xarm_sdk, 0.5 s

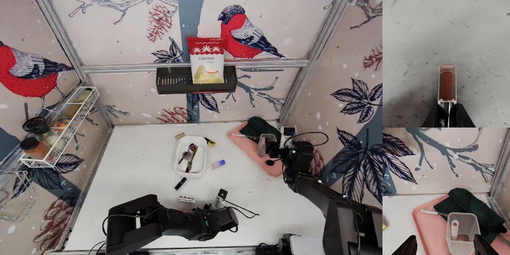R 417 -355 205, 97 2 -23, 1 -100 -4, 60. L 178 -77 19, 58 -31 -75, -49 -87 -2, 20. Camera -79 30 817, 70 0 -72, -2 -100 -2
right.set_servo_cartesian([416.9, -355.2, 204.9, -170.0, -76.3, -9.0])
right.set_gripper_position(580)
left.set_servo_cartesian([178.1, -76.8, 19.2, -178.1, -41.0, -30.8])
left.set_gripper_position(194)

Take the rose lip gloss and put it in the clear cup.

right.set_servo_cartesian([405.2, -293.3, 208.5, -158.4, -58.4, -6.1])
right.set_gripper_position(576)
left.set_servo_cartesian([229.7, -76.5, 82.9, -175.8, -55.0, -45.5])
left.set_gripper_position(56)
